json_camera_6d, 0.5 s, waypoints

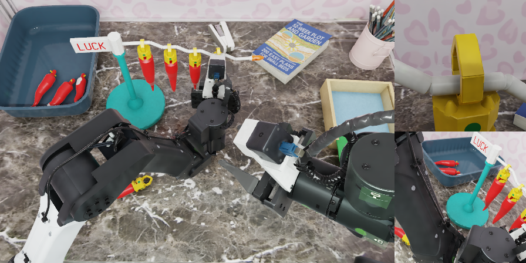R 55 23 425, -76 -35 55, 50 -85 16, 47. L 46 -143 724, 9 -89 45, 100 7 -6, 23. Camera 716, 0 -46 -89
{"right": {"position": [0.055, 0.023, 0.425], "rotation": [-0.414, -0.393, -0.821, 0.501, -0.852, 0.155], "gripper": 0.047}, "left": {"position": [0.046, -0.143, 0.724], "rotation": [-0.020, -0.449, -0.893, 0.996, 0.073, -0.058], "gripper": 0.023}}

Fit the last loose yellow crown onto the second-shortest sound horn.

{"right": {"position": [0.055, 0.023, 0.425], "rotation": [-0.415, -0.393, -0.821, 0.501, -0.852, 0.155], "gripper": 0.048}, "left": {"position": [0.047, -0.140, 0.728], "rotation": [-0.007, -0.458, -0.889, 0.995, 0.087, -0.052], "gripper": 0.000}}
